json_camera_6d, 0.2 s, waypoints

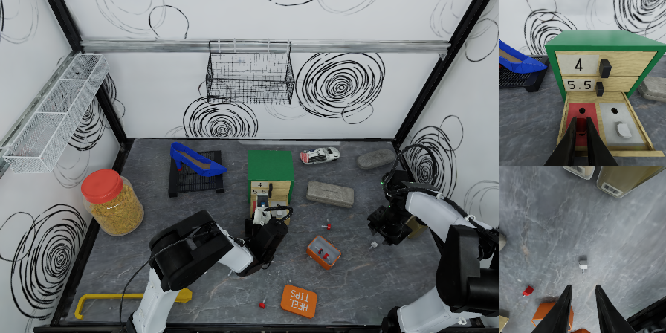R 395 212 860, 6 60 79, 59 62 -52, 34. L 37 142 918, 1 -53 85, 100 2 0, 15. Camera 861, 1 -64 -76
{"right": {"position": [0.395, 0.212, 0.860], "rotation": [0.806, -0.498, 0.320, 0.589, 0.622, -0.517], "gripper": 0.034}, "left": {"position": [0.037, 0.142, 0.918], "rotation": [0.012, -0.851, -0.525, 1.000, 0.017, -0.003], "gripper": 0.015}}

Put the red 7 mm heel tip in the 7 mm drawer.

{"right": {"position": [0.395, 0.212, 0.860], "rotation": [0.806, -0.497, 0.321, 0.589, 0.621, -0.516], "gripper": 0.034}, "left": {"position": [0.036, 0.145, 0.921], "rotation": [0.021, -0.858, -0.512, 1.000, 0.026, -0.002], "gripper": 0.000}}
